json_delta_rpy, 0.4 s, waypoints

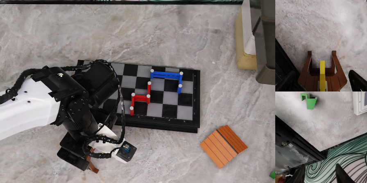R 137 -425 138, -15 -22 -96, 83 -56 -1, 51. L 200 94 80, -7 -13 -99, -89 46 0, 92. Camera -24 -11 731, 50 1 -87, 1 -100 -1

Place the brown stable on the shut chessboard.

{"right": {"position": {"x": 0.1, "y": 0.0, "z": 0.0}, "grip": 0.56}, "left": {"position": {"x": -0.1, "y": 2.4, "z": -10.0}, "rotation": {"roll": -0.5, "pitch": 0.6, "yaw": 0.0}, "grip": 1.00}}
